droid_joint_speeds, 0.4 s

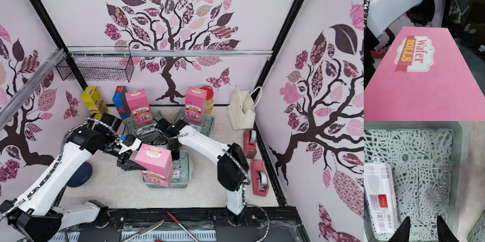R joints 47 109 96 -70 -8 -43, 249 -4 148, -1 20 -98, 100 0 -1, 35. L joints -25 72 78 -74 70 66, 140 67 343, -25 -91 -33, -96 27 0, 61. Camera -128 -59 891, 64 -1 -77, -1 -100 0

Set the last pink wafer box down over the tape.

[-0.18, -0.38, -0.40, -0.02, -0.04, -0.21, 0.61, 0.00, 0.00, 0.00, 0.00, 0.00, 0.00, 0.78]
